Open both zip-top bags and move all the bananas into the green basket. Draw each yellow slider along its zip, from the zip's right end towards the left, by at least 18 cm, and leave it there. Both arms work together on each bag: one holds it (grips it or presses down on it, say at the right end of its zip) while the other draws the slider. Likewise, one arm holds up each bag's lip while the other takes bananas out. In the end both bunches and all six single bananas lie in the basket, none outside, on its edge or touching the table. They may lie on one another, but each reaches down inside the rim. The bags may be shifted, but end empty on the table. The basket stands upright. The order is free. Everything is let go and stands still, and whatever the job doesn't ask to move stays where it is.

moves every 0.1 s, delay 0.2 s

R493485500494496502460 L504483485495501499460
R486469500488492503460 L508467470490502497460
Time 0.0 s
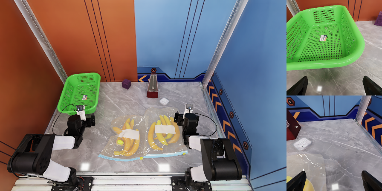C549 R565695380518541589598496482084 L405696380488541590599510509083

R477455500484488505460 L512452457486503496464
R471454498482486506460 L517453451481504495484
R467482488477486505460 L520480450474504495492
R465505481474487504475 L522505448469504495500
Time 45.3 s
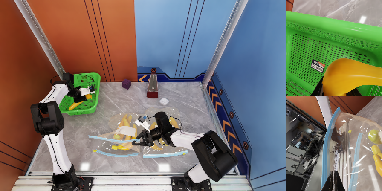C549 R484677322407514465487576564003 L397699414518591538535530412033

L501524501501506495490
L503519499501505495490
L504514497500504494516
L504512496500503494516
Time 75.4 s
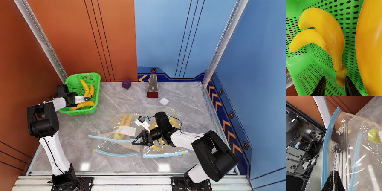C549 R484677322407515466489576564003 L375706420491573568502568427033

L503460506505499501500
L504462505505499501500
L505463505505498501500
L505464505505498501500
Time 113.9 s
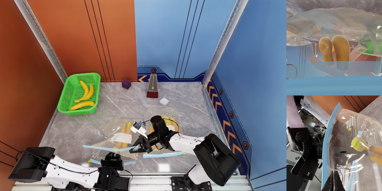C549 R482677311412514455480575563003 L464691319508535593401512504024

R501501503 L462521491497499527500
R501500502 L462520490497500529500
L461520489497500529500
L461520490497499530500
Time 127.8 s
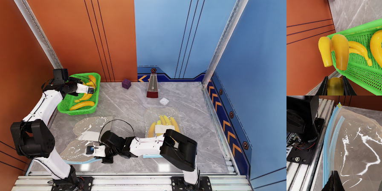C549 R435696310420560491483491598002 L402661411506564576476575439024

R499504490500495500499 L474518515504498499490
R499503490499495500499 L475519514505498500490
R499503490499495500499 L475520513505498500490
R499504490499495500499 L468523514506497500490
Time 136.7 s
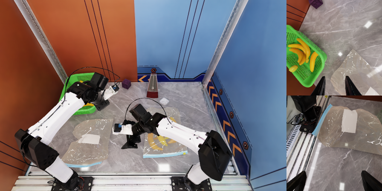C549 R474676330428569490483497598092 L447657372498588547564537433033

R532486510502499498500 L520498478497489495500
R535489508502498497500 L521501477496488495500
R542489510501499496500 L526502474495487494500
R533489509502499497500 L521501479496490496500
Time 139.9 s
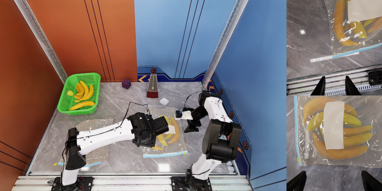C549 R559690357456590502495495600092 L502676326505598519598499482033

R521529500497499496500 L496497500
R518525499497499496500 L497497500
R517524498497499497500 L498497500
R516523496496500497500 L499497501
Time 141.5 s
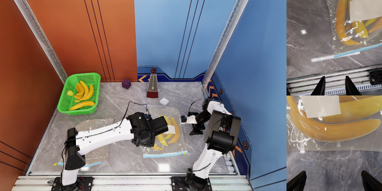C549 R570707361462592504496494600092 L501676326504598520598500482033

R502505490495500500500
R501503492496500500500
R500501493497500500500
R499500496
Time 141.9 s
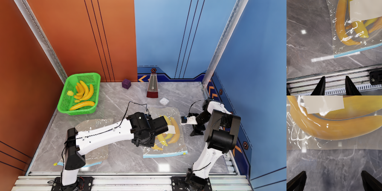C549 R571709360463593501496497600092 L501676326504598520598500482033

R499500497
hold
hold
hold
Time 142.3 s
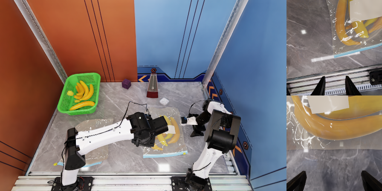C549 R571709359462593500496499600092 L501676326504598520598500482033

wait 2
R497511501
R494522501500502500500
R490528503501503500500
R489529508503504499500
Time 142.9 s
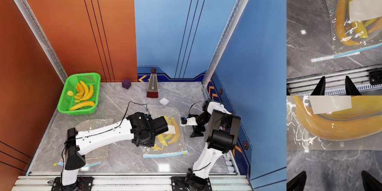C549 R570712356462592497497501600092 L501676326504598520598500482033

R485518512505503499500
R482509513505503499500
R500500500500500500500 L500500500
R500500500
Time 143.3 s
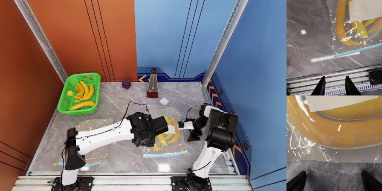C549 R568717355462592497498502600092 L501676326504598520598500482033

R508499499
R506500501
R505500501
R503500502
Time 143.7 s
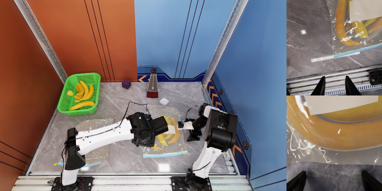C549 R568717355461592497498502600092 L501676326504598520598500482033

R503500502
R503500502
R499498506501500499500
R495497510502500498500
R491496512503501498500
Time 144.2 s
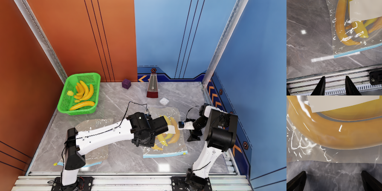C549 R568717355461592497498502600092 L501676326504598520598500481033

R488495513504502497500
R483495507504506498500
R480496499504510498500
R477496491504514499500
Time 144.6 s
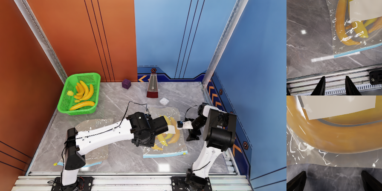C549 R565717355462593497499503600092 L501675326504598520598500481033

R474496488504517499500
R472495489504518500500
R471495491504519500500
R470495494504519500500
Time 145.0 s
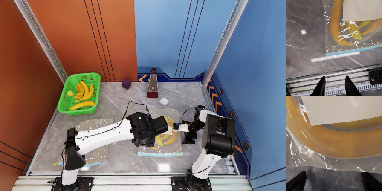C549 R557717348464593502512503599092 L501675326504598520598500481033

R470495496505519501500
R470495502505515501500
R471495508505511501500
R483480511505508501491
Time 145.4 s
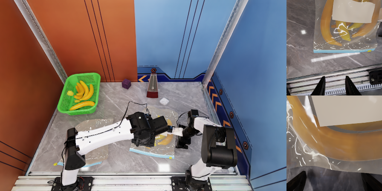C549 R548717343466594506525503597092 L501675326504598520598500481033

R494466510506506501491
R503452509506504501482
R503459510506503501482
R497462514505502504482
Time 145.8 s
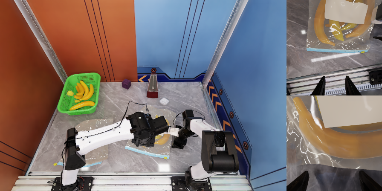C549 R546709344466594509529501596073 L501675326504598520598500481033

R489464515503500506482
R485460520504500507482
R477464529506499510482
R469473531505499512482
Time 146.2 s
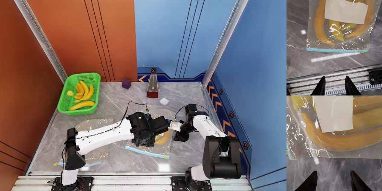C549 R546701348465593511530500595048 L501675326504598520598500481033

R463479533504498514482
R470483526504499512482
R470480530506500512482
R468478534508500513486
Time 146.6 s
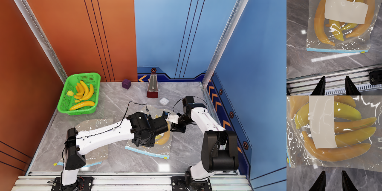C549 R539696356457590510528503596017 L501676326504598520598500481033

R462475542509499515489
R469478533508500513493
R467480531508500512500 L511510498
R462481530508500512500 L521521496
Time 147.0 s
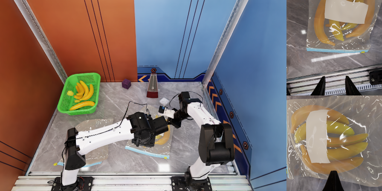C549 R531693364450586511528504596000 L501676326504598520598500481033

R455481534508499513500 L530530495
R462482530508499512500 L526524495
R461485527509500512500 L528522495501499497500
R457487524509500512500 L530520496502498496500
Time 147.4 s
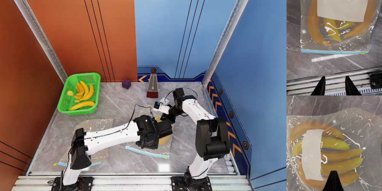C549 R522692369445583512527504596000 L508685324501598518598503480033

R449490525509499512500 L535524495502498496500
R457490521508499510500 L528521496502498497500
R458490522508500510500 L527523496501498498500
R456488523509501511500 L528522497501497498500
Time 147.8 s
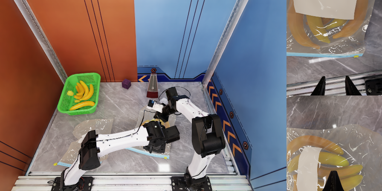C549 R512695371441580511525505597000 L516692323502598519598502479033

R449490524509501511500 L534524497502497497500
R456488520508500510500 L525522496501498498500
R466491520508500510500 L519525495
R475493519509501509500 L517523497
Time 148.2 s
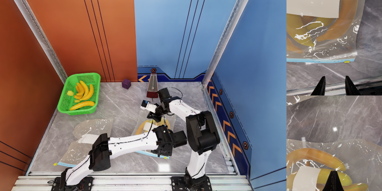C549 R502698373439578512525505597000 L525700322503598519598501480033

R478496518508501508500 L519521498501498498500
R482500514507500507500 L514522498
R485503509506499506500 L507521498
R487504506505499506500 L503517499
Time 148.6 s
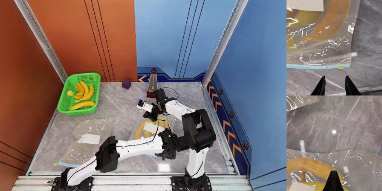C549 R498699377437576515527503596000 L529707321503598519598501480033

R490505504504499505500 L501516499
R491507503503500504500 L501511499
R493509502502500503500 L501507499
R494512501 L500505499
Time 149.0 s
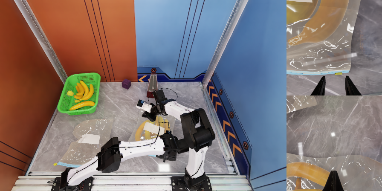C549 R496700378434573517526500597000 L530711321504598519598500481033

R495515501 L498505498
R496517500 L498505498
R497516499 L498504498
R499516497
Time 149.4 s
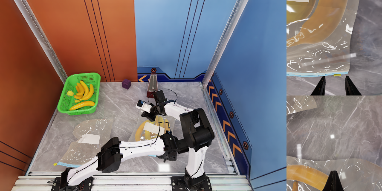C549 R495700379431570518524499597000 L530712321504598520598500481033

R500515497498502498500
R500515496498502498500
R501515496497502498500
R501515496497502498500
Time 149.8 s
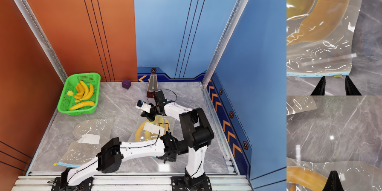C549 R494700379431569519524498597000 L530712321504598520598500482033

R501514496497501498500
R502513496497501498500
R503512495496501497500
R504511495496501497500
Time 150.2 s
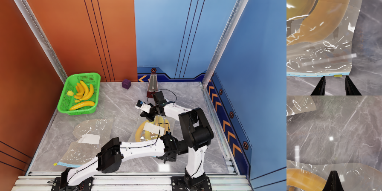C549 R493701380430568520524496597000 L530712321504598520598500482033

R505511495496501497500
R505511495496501497500
R505511495496501497500
R505511495496501497500
R505511495496501497500
R505511495496501497500
R505511495496501497500
R505511495496501497500 L501503498
R505511494496501497500 L503507497499501500500
R505511494496501497500 L504510496
R505511495496501497500 L505511495
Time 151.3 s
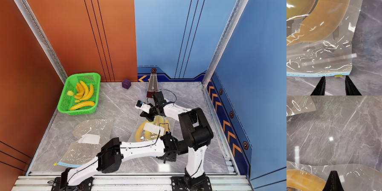C549 R493701380430568520525497597000 L530713321504598520598500482033

R505511495496501497500 L505513495499502500500
R505511494496501497500 L503516495
R505511494496501497500 L502518496
R505511494496501497500 L501519497
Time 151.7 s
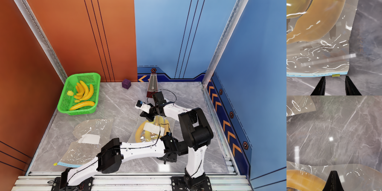C549 R493701380430568520525497597000 L531713320505598520598499481033

R505511494496501496500 L502518498
R505510494496500496500 L501516498
R505511494496500496500 L501515497
R505511494496501496500 L500513498
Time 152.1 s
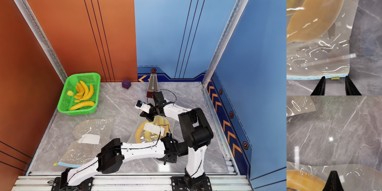C549 R493701380430568520525497597000 L532715320505598520598499481033

R505511494496501496500 L500512497
R505511494496500497500 L500512497498501502500
R505511494496501497500 L500512497
R505511494496500496500 L500511497
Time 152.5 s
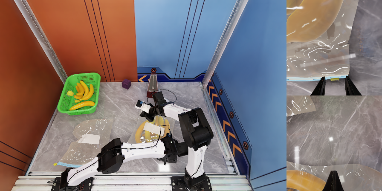C549 R493701380430568521525497597000 L532716320505598520598499481033

R505511494496500496500 L500506499
R505510494496501496500 L501503499
R505510494496501496500 L501503499
R506510494496501496500 L501503499
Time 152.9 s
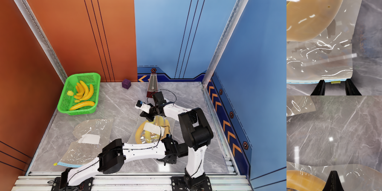C549 R493701380430568521525497597000 L531717320504598520598500480033

R505511494496500496500 L501503499
R505511494496500497500 L501503499
R505510494496501497500 L500503499
R505510494496501496500 L500503500
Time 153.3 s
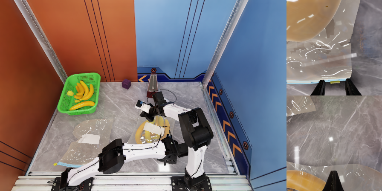C549 R493701380430568521525497597000 L532717320504598519598500480033

R505511494496500496500 L499503500
R506510494496500497500 L499502500
R506510494496501497500 L500503500
R505510494496500497500 L500502500
R505510494496500497500 L500502500
R505510494496500497500 L500502500
R505510494496500497500 L500502500500500501491
R504510493496500497500 L500502500500500500491
R505510494496500497500 L499502500500500500482
R505510494496500497500 L498502500500499501484
